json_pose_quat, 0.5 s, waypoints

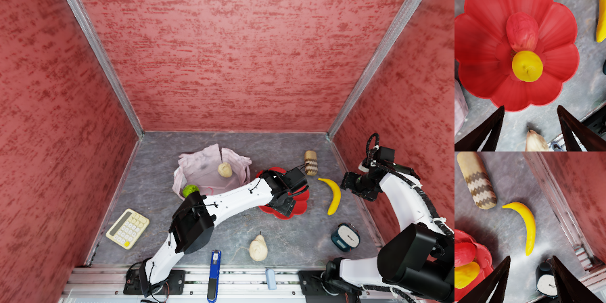R 292 -435 145, 28 -16 -95, -50 -86 0, 59. L 249 -141 108, 21 -26 -94, -58 -81 9, 80. Camera -51 59 798, 63 0 -77, 0 -100 1
{"right": {"position": [0.292, -0.435, 0.145], "rotation": [0.041, 0.953, -0.258, 0.156], "gripper": 0.059}, "left": {"position": [0.249, -0.141, 0.108], "rotation": [0.093, 0.940, -0.296, 0.140], "gripper": 0.080}}

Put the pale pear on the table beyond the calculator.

{"right": {"position": [0.291, -0.435, 0.145], "gripper": 0.060}, "left": {"position": [0.110, -0.054, 0.097], "rotation": [0.047, 0.951, -0.259, 0.163], "gripper": 0.082}}
